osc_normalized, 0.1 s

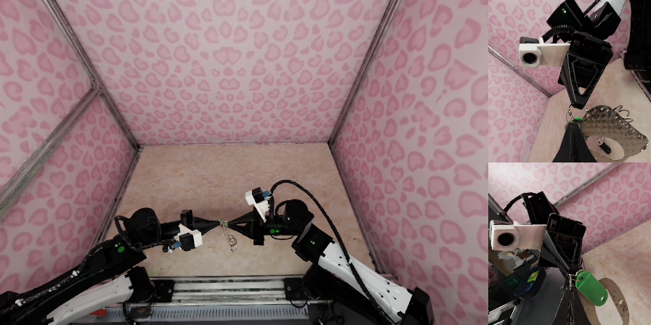R 122 -27 310, 3 100 -1, 85 -3 -53, 2. L 125 23 312, 22 -97 -9, -76 -11 -65, 1. Camera -118 -65 885, 64 0 -77, -1 -100 -1

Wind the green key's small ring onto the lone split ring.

[0.000, 0.000, 0.000, 0.005, 0.014, 0.016, 1.00, -0.005, 0.002, 0.011, -0.003, -0.071, -0.075, 1.00]
